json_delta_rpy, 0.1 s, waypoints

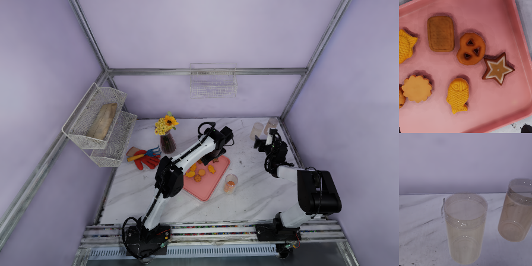R 453 -318 147, 97 -3 -23, -3 -100 1, 93. L 342 -1 122, 23 6 -97, 54 -84 7, 90. Camera -118 67 899, 63 -1 -78, -2 -100 0

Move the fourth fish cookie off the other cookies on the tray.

{"right": {"position": {"x": -0.1, "y": 0.3, "z": -0.3}, "rotation": {"roll": -0.1, "pitch": 0.0, "yaw": 0.0}, "grip": 1.00}, "left": {"position": {"x": -1.6, "y": 22.9, "z": 48.2}, "rotation": {"roll": -1.3, "pitch": -2.1, "yaw": 5.1}, "grip": 1.00}}
